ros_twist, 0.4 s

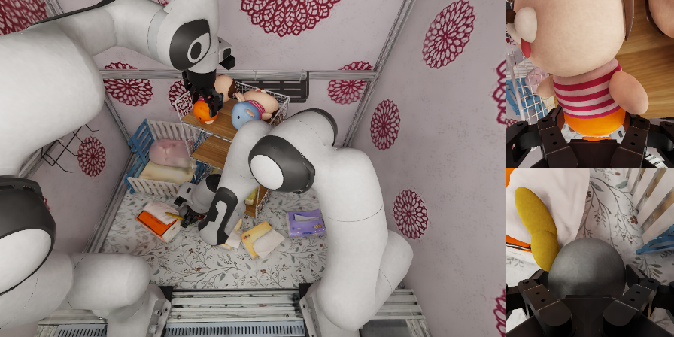R 328 202 39, 17 47 -87, 94 -33 0, 85. L 456 88 471, 20 13 -97, -62 -75 -23, 63. Camera -140 -48 878, 65 -2 -76, -2 -100 1

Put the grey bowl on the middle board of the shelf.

right_twist: {linear: {x: 0.000, y: 0.000, z: -0.002}, angular: {x: 0.00, y: 0.00, z: 0.00}}
right_gripper: {position: 0.085}
left_twist: {linear: {x: -0.005, y: -0.002, z: 0.030}, angular: {x: -0.01, y: 0.00, z: 0.00}}
left_gripper: {position: 0.085}
